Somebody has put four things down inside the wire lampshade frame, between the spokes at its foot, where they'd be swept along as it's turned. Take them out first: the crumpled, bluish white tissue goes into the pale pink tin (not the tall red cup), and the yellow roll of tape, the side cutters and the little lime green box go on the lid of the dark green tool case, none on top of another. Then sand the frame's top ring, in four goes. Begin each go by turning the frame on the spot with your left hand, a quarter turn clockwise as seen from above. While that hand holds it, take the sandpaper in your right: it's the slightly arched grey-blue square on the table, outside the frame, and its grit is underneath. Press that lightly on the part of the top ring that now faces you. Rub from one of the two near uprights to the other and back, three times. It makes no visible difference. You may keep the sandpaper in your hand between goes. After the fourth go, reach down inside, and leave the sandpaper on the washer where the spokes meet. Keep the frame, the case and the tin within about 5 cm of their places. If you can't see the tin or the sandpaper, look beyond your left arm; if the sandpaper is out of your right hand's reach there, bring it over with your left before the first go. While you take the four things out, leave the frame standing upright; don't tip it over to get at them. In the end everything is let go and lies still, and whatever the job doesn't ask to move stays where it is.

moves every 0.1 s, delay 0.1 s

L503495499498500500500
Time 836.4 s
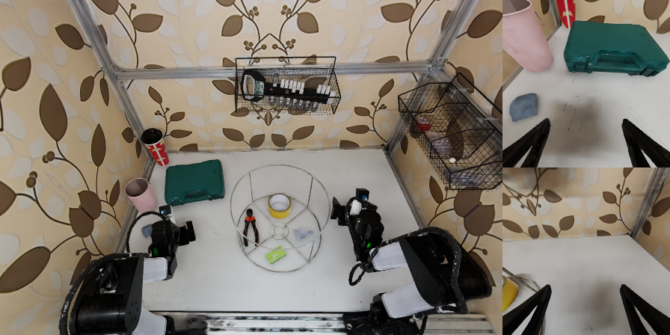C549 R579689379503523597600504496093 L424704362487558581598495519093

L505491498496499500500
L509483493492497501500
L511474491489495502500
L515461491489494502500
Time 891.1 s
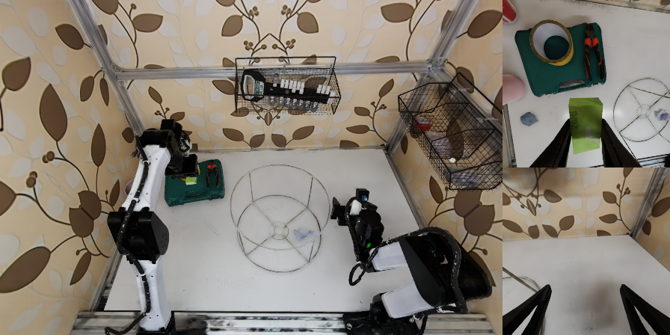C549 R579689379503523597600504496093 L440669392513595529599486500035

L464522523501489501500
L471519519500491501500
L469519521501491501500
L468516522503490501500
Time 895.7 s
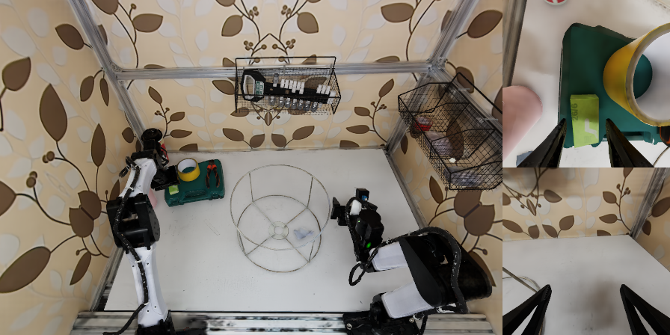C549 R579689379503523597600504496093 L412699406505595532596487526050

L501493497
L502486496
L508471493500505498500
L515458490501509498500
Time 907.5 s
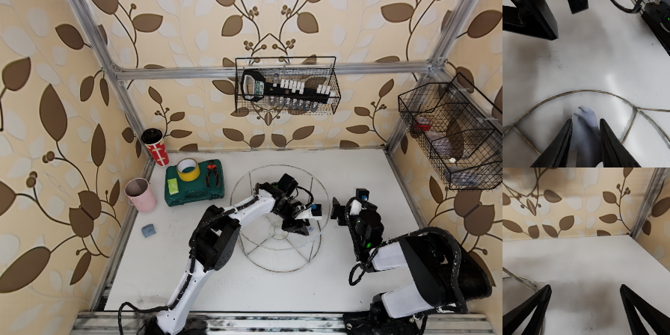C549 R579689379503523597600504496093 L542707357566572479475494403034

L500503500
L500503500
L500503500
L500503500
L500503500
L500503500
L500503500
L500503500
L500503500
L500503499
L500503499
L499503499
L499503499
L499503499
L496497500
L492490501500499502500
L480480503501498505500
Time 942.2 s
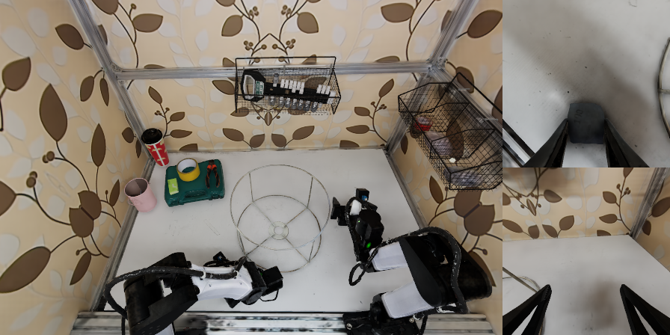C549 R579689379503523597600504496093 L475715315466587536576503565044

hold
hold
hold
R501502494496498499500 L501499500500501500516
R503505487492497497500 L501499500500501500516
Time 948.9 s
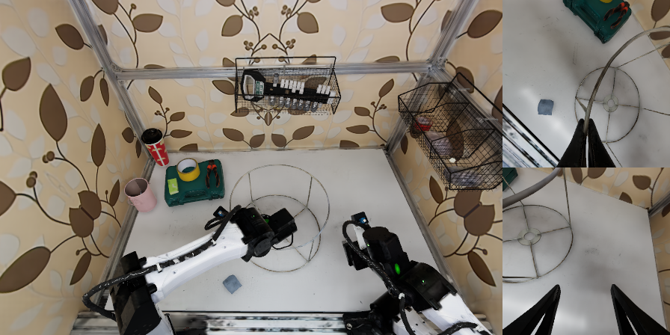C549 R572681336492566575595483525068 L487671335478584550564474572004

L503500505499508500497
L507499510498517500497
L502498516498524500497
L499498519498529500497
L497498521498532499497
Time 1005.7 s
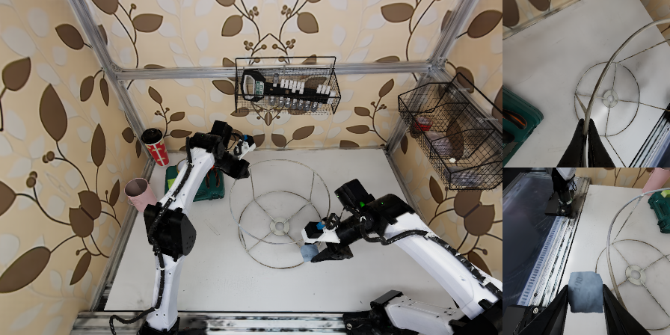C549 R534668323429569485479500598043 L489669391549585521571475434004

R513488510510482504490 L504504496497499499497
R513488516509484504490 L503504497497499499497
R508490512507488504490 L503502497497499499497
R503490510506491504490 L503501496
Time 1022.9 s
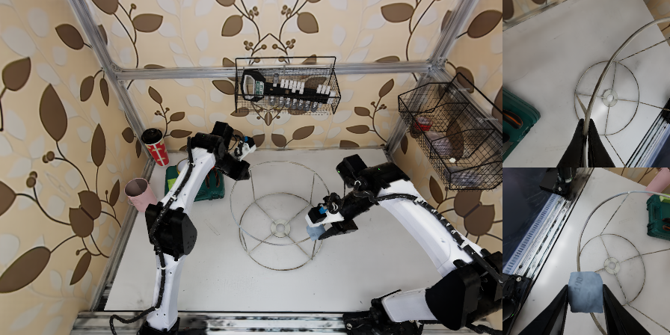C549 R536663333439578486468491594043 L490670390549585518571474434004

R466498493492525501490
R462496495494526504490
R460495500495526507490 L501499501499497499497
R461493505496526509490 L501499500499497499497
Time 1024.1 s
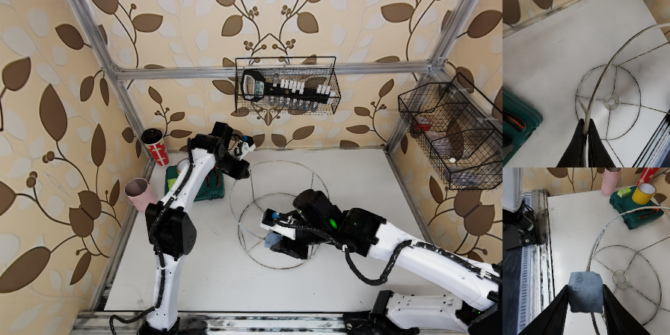C549 R507663328432571520525497597043 L489671393549584522572475436004

R463497528501525505490 L501497492
R465498529500525503490 L501497491497502500497
R466502532499525501490 L502497490497501500497
R468504534497526500490 L503497489496501500497
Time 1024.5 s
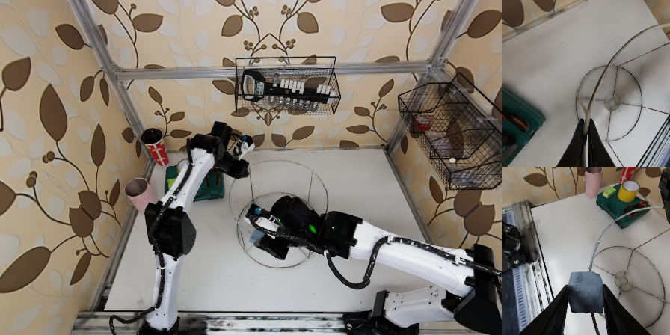C549 R497664331437571531544499590043 L489671393548584523573476436004

R472505536496527499490 L504497490497501500497
R475505537496526498490 L504497489496501499497
R480503534497523498490 L504497489496502499497
R486502530498520498490 L503498489496501500497
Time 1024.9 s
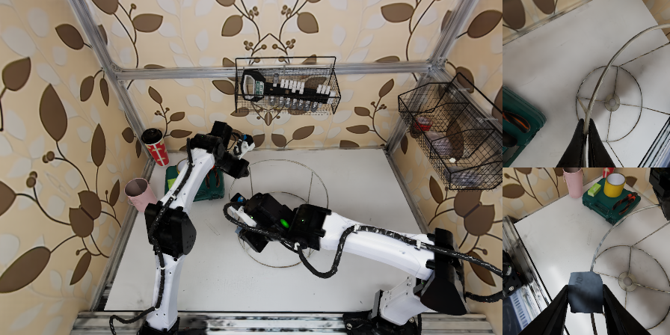C549 R487664338446575539561503579043 L489671394549584524573476435004

R490499525499515499490 L501498490497502500497
R492496521500511500490 L500498492497502500497
R491495519501508501490 L499498492
R491494519502507501490 L499498494
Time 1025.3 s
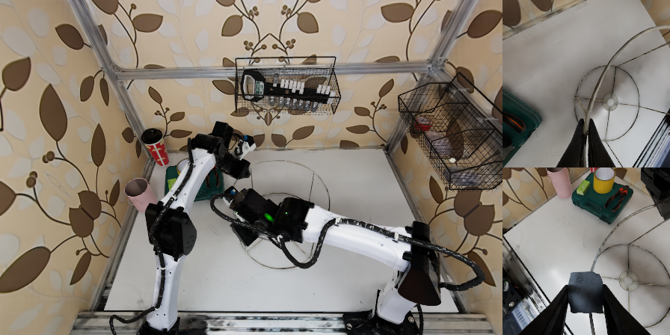C549 R484665342453577542570505571043 L490670392549584522572474436004

R492495518503506501490 L498500495
R495497514502504500490 L498501496
R499500509501502499490 L498501498
R500502506501501498490 L498501499
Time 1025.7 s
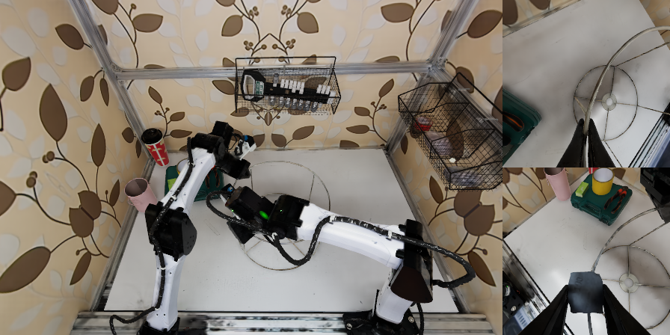C549 R482664343453577542571505570043 L490670391550584521572474436004

R501502506501500498490
R501503506
R501503506
R501503506
R501502506 L499502500
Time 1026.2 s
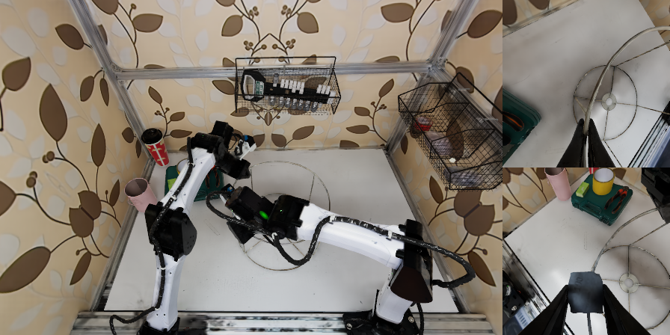C549 R482664343453577542571505570043 L490670391550584520571474435004

R500500500500500500490 L499502500
L498502500
L499502501
L499502501
R501500502 L499502501
L499502501
L499502501
L499502501
L499502501
L499502501
L499501501
L499502501
L499501501
L499501501
L499501501
L499501501
hold
hold
L499501501
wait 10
R509509492499496497490
R519517483497492495490
R528525475495488492490
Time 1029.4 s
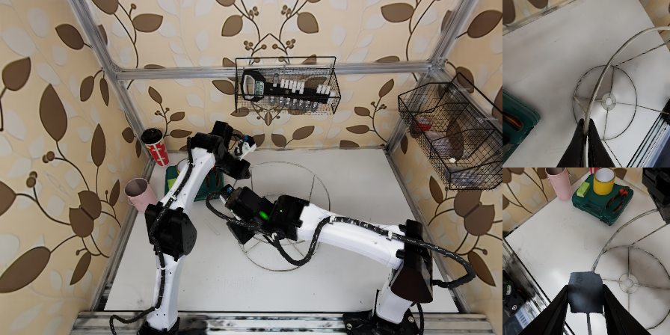C549 R482664342452577542570505571043 L490670391550584520571473435004

R528526474494488491490
R535529467491484484490
R542530461489481479490 L497501503503502501497
R541529462489483479490 L496500505504502502497
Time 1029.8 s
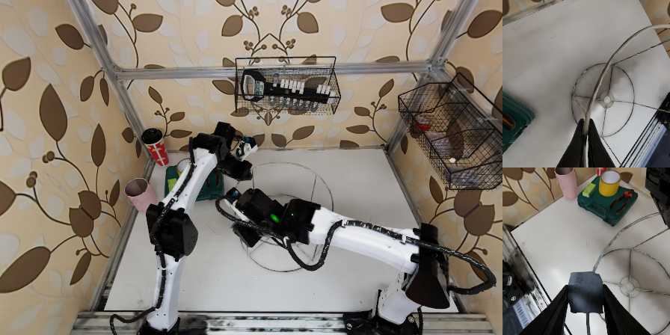C549 R485665340448576538564505577043 L492670389550585517572470437004

R544525462488480477490 L496499506505502502497
R544521462487477475490 L496496509507502502497
R546519462487473475490 L496496510507502501497
R548518460488470476490 L496496510507502501497
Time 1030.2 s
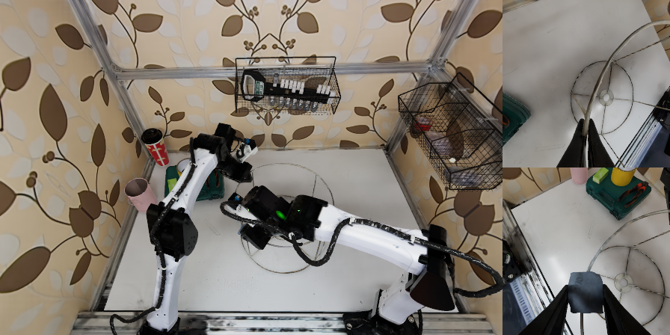C549 R492665336452583528550500587043 L492671387550585514572468438004

R549518459490468481490 L497496510507502501497
R553518457491468483490 L497496510507502501497
R558518455491469485490 L497496510507501501497
R558518455491471486490 L497496510507501501497
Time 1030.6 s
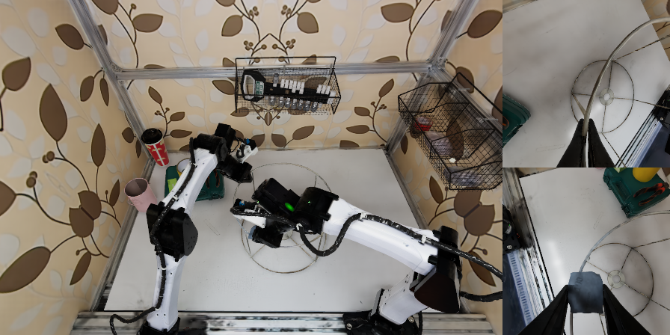C549 R498665334452586519531496595043 L492671387551585514571468437004

R556518458491472487490 L497496510506500502497
R555518460491472488490 L497496510506500502497
R554517463492473489490 L497495510507500502497
R554517465493474489490 L497495510506501501497
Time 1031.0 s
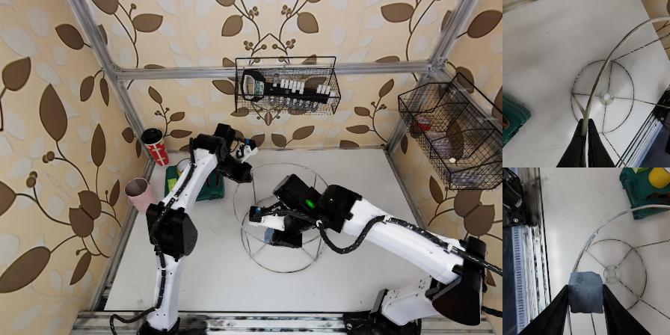C549 R508664332450586512511493599043 L492672387551585514571468438004

R554517468494474489490 L498495509506501501497
R552517471495474489490 L499495508505501501497
R550516474495474490490 L499496507505501500497
R546513477496474493490 L500496505503500500497
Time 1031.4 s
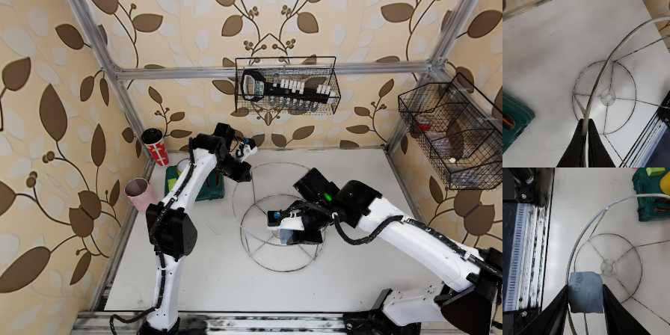C549 R520664332451587506493489599043 L491671388550585517571471436004

R538508478496472498490 L500498504
R532503477496470503490 L500498503
R531500480496472507490
R532500483495476508490
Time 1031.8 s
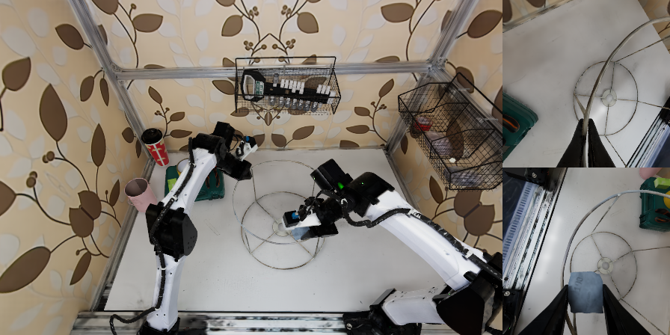C549 R527664336447585501473482595043 L492670390551584520571473435004

R528502482493481506490 L497504495
R525505481492487501490 L496505492497502502497
R523506482492491496490 L496506492497503502497
R523508484492496493490 L496506491497504502497
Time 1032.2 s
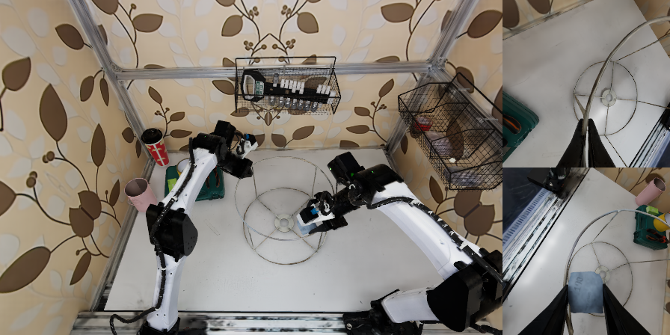C549 R532662339436576493461475588043 L492669392551583523573473437004

R524509486492499492490 L496506491497504502497
R524510486492500491490 L496506490496504502497
R524510487492501490490 L496506490496504502497
R521510483489503489490 L495506490496504502497
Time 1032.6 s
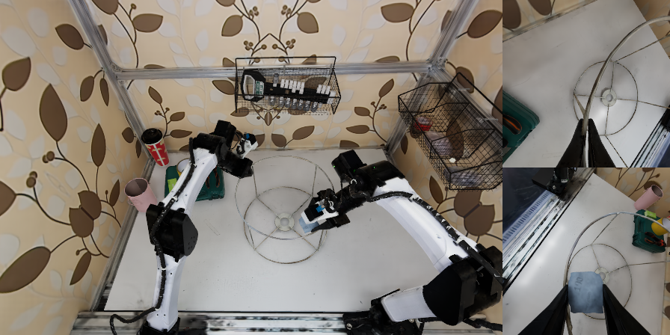C549 R533662340434575491460475588043 L492669392550583523573473437004

R519510479486505489490 L495506489496505502497
R519510477486505489490 L496507489496505502497
R519510478487505489490 L496506489496505502497
R519510478487504489490 L496507489496505502497
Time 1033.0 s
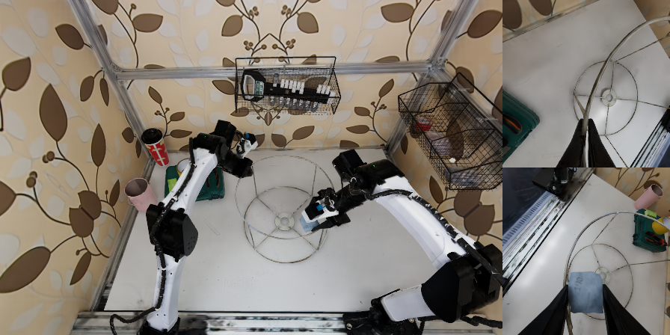C549 R533662340434575491460476589043 L492669392550583524573473438004

R519510478487504489490 L495506489496505502497
R518510478488503489490 L495507489496505502497
R518510478488503489490 L495507489496505502497
R518510478488503489490 L495507489496505502497
R519510478488503489490 L495507489496505502497
R518510478488503489490 L495507489496505502497
R512509482488503489490 L495507489496505502497
R505509486488503489490 L495507489496505502497
R498508491489503490490 L495507489496505502497
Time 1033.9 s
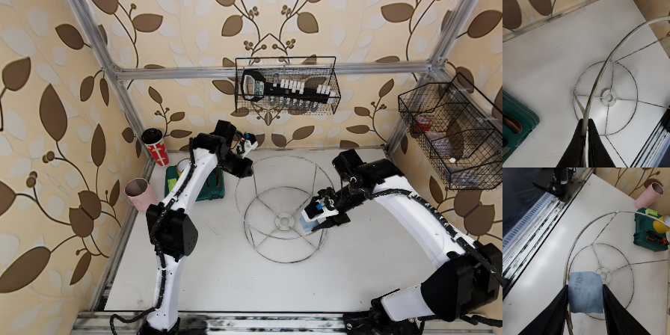C549 R533662340435575490461478590043 L492669392550583524573473437004

R491507495491502491490 L495507489496505502497
R488506499493502492490 L497506489496505502497
R484502501495501495490 L500506488495503501497
R488499499496501497490 L503505488495502500497
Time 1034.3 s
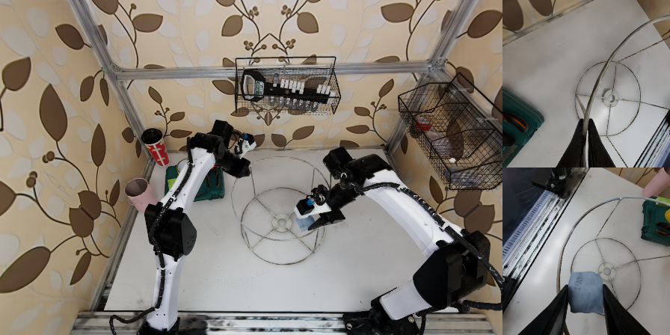C549 R531665342441579486462487592043 L490669393549584523572476435004

R492496496 L506505489494500499497
R495494494 L506504491494499498497
R495493493 L506503492495498498497
R495488492 L505502494495498498497
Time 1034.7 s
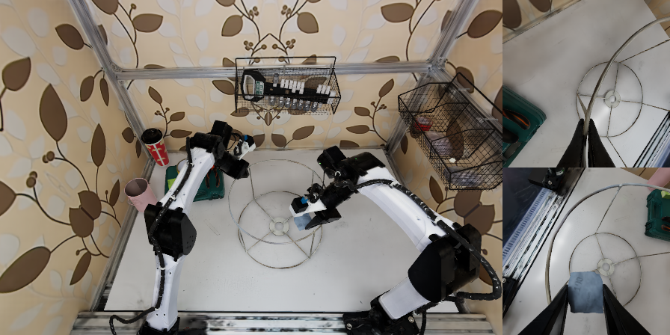C549 R530666343443581486463490592043 L489670392548585522571477433004

R495483492 L505502495496498497497
R496478492 L505499497497498497497
R497477492 L505499497497499497497
R497478491 L505497498499499497497
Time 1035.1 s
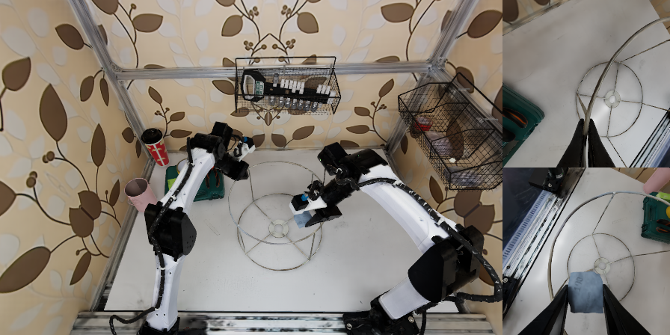C549 R530662344443581487463489592043 L489671391547586520572476435004

R498481490497499501490 L505496498499499497497
R498488490497499501490 L504497499
R498493490497499501490 L503496499
R503497487497499501490 L503496500
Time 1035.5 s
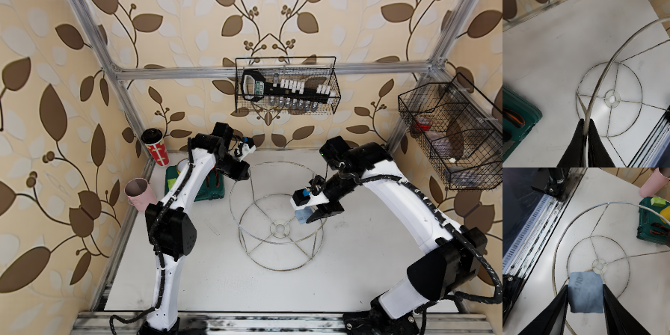C549 R530657343442581487463488592043 L489672391548586520572474436004

R508497484 L502496500
R512498481 L501497500
R513497479 L501497500
R512495480500498502490 L500497500
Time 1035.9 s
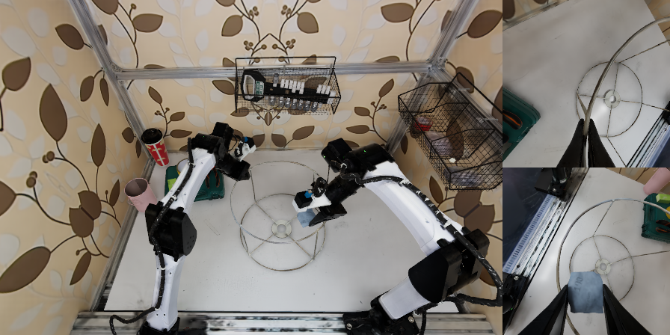C549 R532658341443581486464491593043 L490671390549585519572473436004

R508495483500497503490 L500498500
R507497485500497503490 L499498500
R506498485500497503490 L499498500
R506497484500497503490 L499498500
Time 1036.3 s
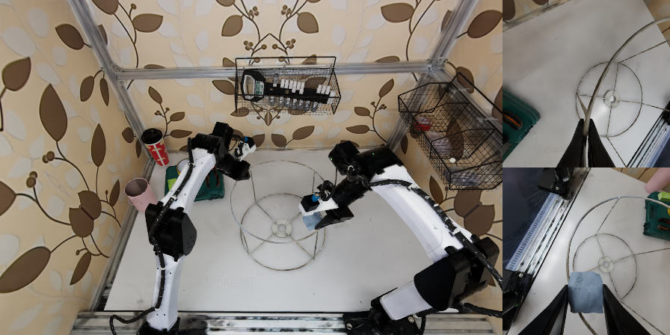C549 R535657339444581486464491593043 L490671391549585519572473436004

R506495484500497503490
R505495485500498503490
R503496487499498503490
R501497488499498503490
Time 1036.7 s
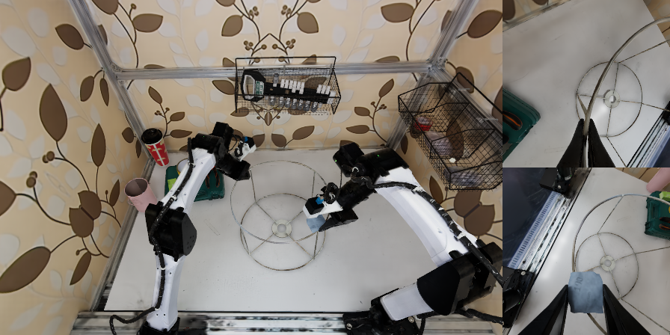C549 R537657337444581486463491593043 L490671391549585519572473436004

R499496489499498503490
R499496489500498503490
R499496490500498503490
R499496490500498503490
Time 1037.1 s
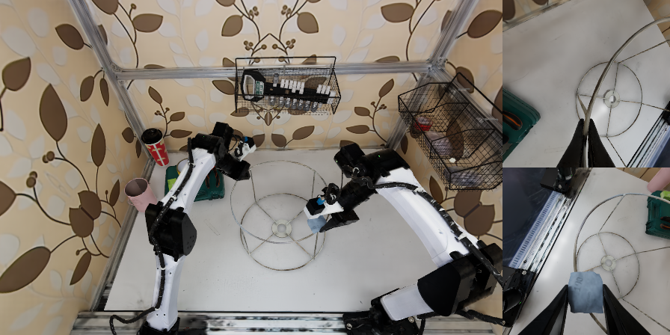C549 R538657336444582486463491593043 L490671391549585519572473436004

R498496492500498503490
R497497494499498503490
R497498496
R498499498
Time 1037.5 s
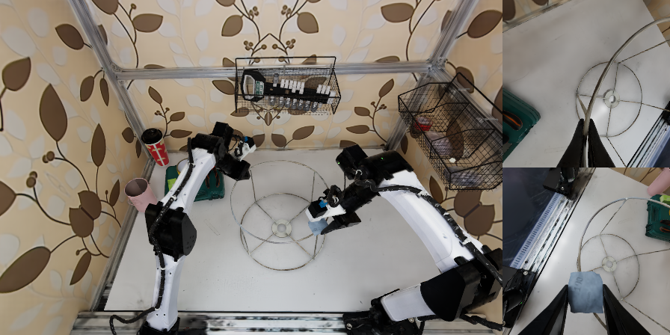C549 R538657335443581485462490592043 L490671390549585520572473436004

hold
hold
hold
hold
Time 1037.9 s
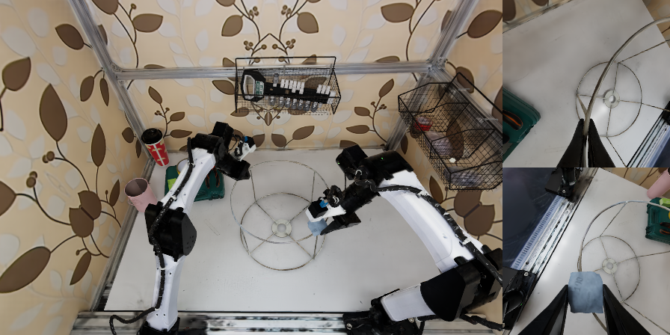C549 R538656334442580484462490592043 L490671390549585520572473436004

R500507500
R500512500500501500490
R500512501
R499508504502501502490
R498505505503501502490
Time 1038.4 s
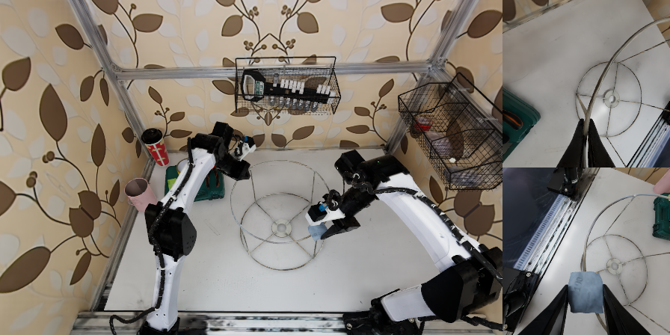C549 R538660333442580482462493592043 L490671390549585520572473436004

R498506505503501502490
R498506505503501502490
R499506505503501502490
R499507506503501502490
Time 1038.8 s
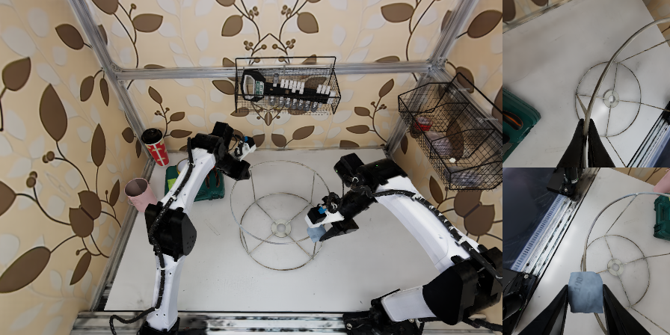C549 R537663332441579482462493592043 L490671390549585520572474435004

R499505506503501501490
R499502506503501501490
R500502506504501500490
R500502506503501500490
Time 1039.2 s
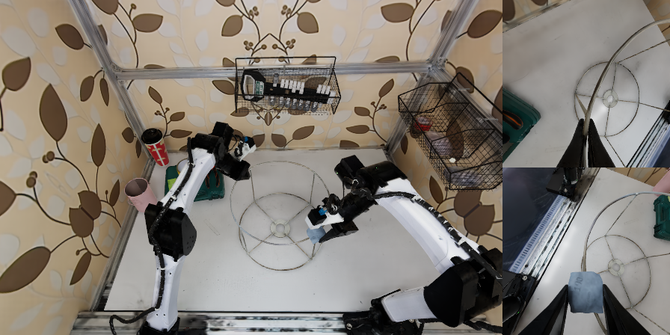C549 R537664332440578482462493592043 L490671390549585519572473435004

R500502507503501500490
R500502507
R500502506
R500502506
R500502505
R500501504
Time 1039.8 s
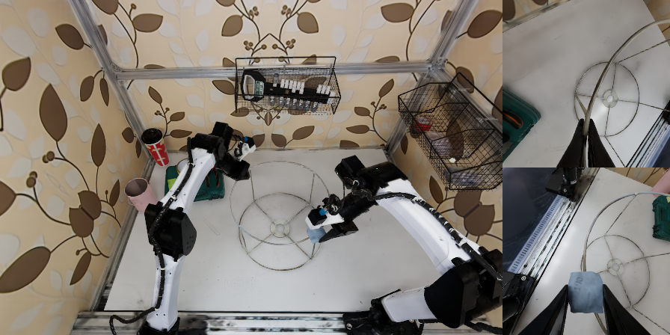C549 R537664332440578483462491592043 L489671390549585519572473436004

R500501503
R501501503 L502500500
R501501503 L502500500
R500501502
R500501502 L502500500
R500501502 L502500500
R500501502
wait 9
R491500498497508499490
R482500494493515499490
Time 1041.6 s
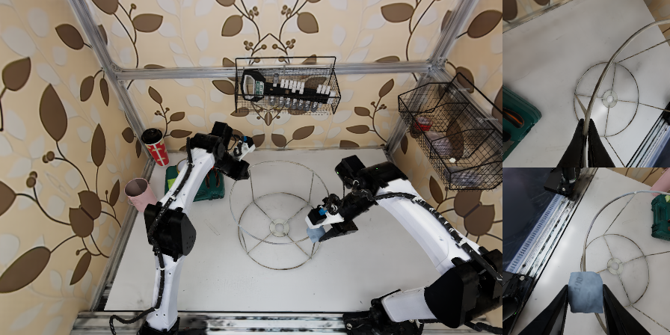C549 R538664333440578483464492593043 L489671390549585520572473436004

R473499494493520500490
R467498494493522502490 L502502500
R466496496494522505490 L501503500
R465496498495521507490 L501503499497498499497
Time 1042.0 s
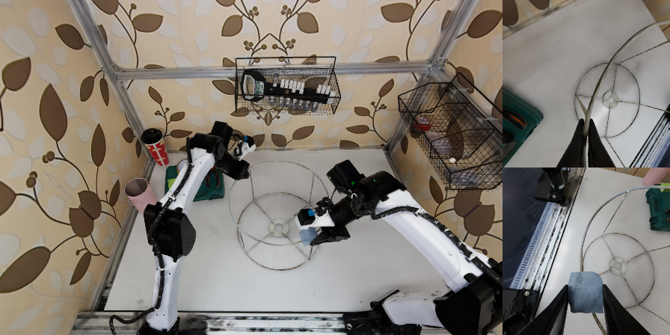C549 R531664330439578490479496598043 L489670391549585521571476434004

R466494500496520507490 L500503499497498500497
R466494501497519508490 L499503499497499500497
R465493502498519508490 L499503499
R467492504499519509490 L499503499
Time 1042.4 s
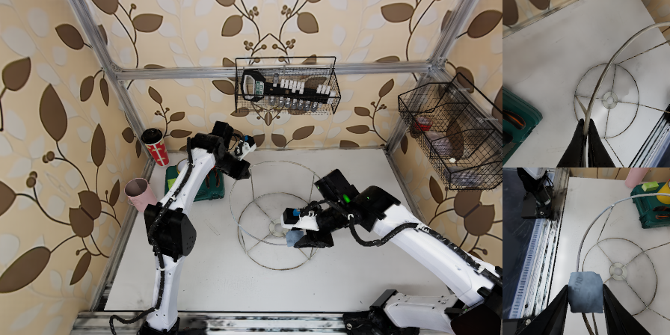C549 R520664329434575501499497600043 L490669391549585521571475435004

R466492507499520509490 L499504500
R468493509500521509490 L498506500
R469494511501521507490 L498507500
R470494512501521506490 L498508499
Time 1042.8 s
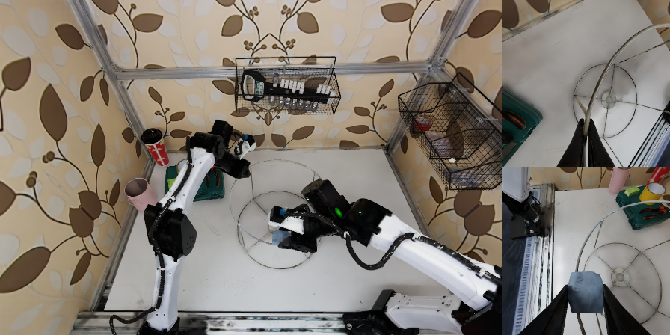C549 R510663330430571514517498599043 L490669391550584521571474435004

R472495513500520504490 L498507499
R472498514500520503490 L497504500
R472498516500520502490 L497502500
R471498518500520502490 L497502500
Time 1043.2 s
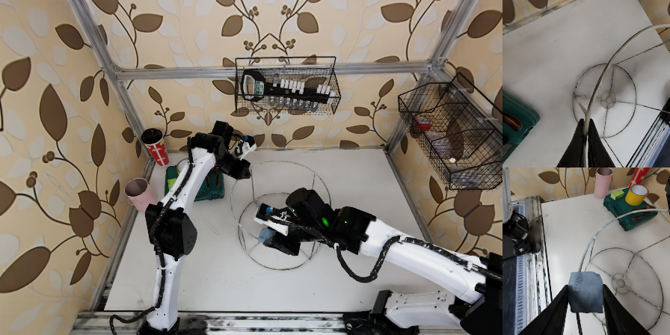C549 R502663332432569523531499595043 L490670391550584520571473435004

R474499520499520500490 L498502499
R476502522499520499490 L499502499
R478504524498521498490 L500502498
R480506525496522497490 L500502497
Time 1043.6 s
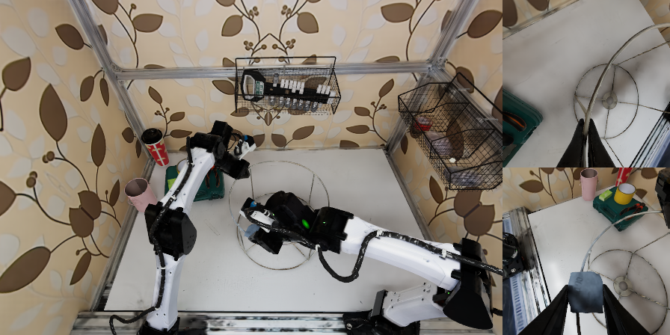C549 R494663335436570533547501589043 L490670391550584521570475434004

R482506527496522496490 L501502496
R484505527495522495490 L501501496
R488504525495520495490 L501501495
R492503522495517495490 L501501496
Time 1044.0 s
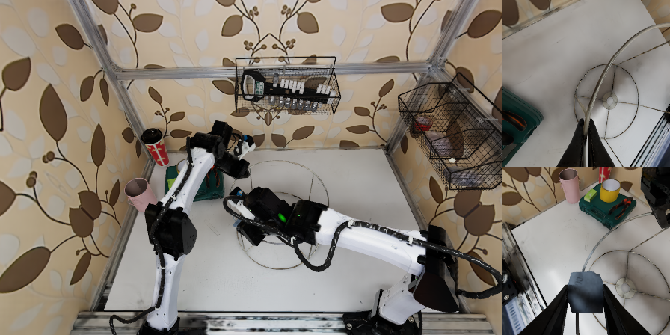C549 R486664343445573541563504578043 L489670392549585521571474435004

R495503518496514496490 L500500497
R495503516498511496490 L500500497
R496502512499508497490
R496501510499505497490
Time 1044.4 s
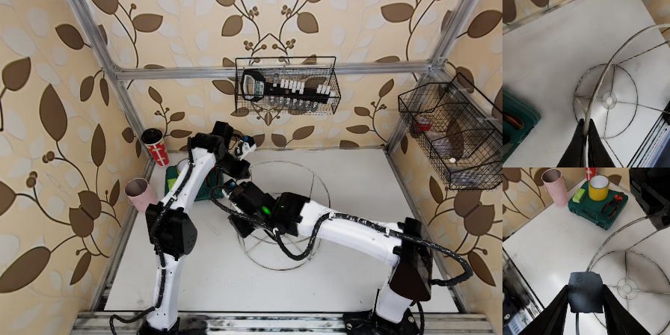C549 R482665349452575545573506568043 L490670391549585520572473435004

R497500509500504498490
R498500506500503498490
R501502501499501497490
R502504498498499496490 L499498500
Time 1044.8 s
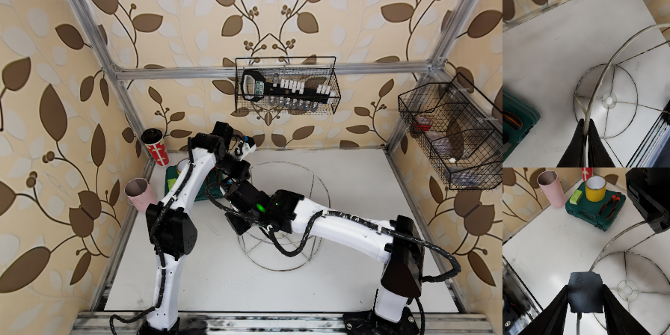C549 R480665350453576546574506567043 L490671391549585519572473436004

R502505496498498496490 L499498501
R502505496498498496490 L499498501
R502505497498498496490 L499498501
R502505497498498496490 L499498501
R502506497498498496490 L499498501
R500500500500500500490 L499498501
L499498501
L499498501
L499498501
L499498501
L499498501
L499498501
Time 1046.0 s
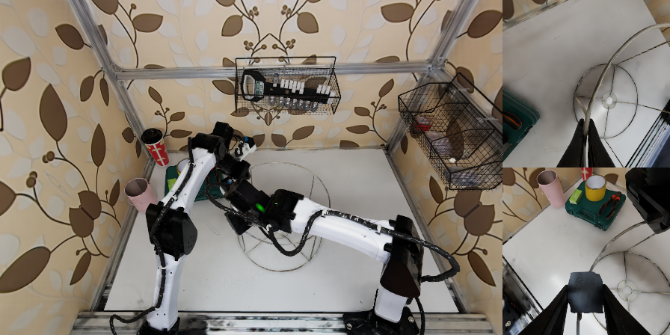C549 R480665350453576545574506567043 L490671390549585519572473436004

L499498501
L500498502
L500498502
L499498502
L500498502
L500498502
L500498502
L500498501
hold
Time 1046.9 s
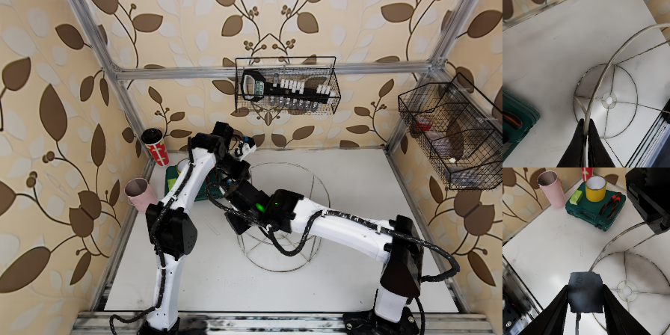C549 R480665350453576545574506567043 L490671390549585519571473435004

hold
R506508487497496496490
R510516474494492492490
R514521466492489490490
R523521459490483486490
R529521450487476482490
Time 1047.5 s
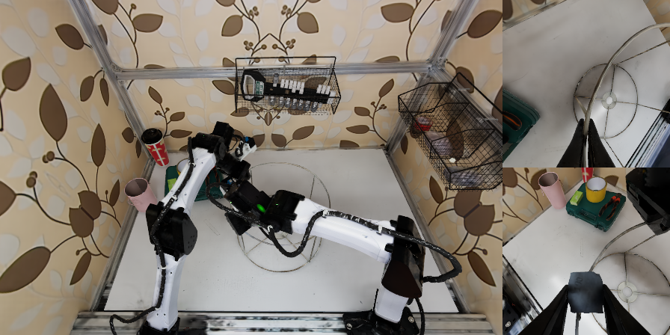C549 R480665350452575546574506567043 L491671390549585518571473435004

R535521445486471479490 L498500502
R539520443485468478490 L495499505
R541518444486467479490 L494498506503498500497
R542516448487468481490 L494498507503498501497
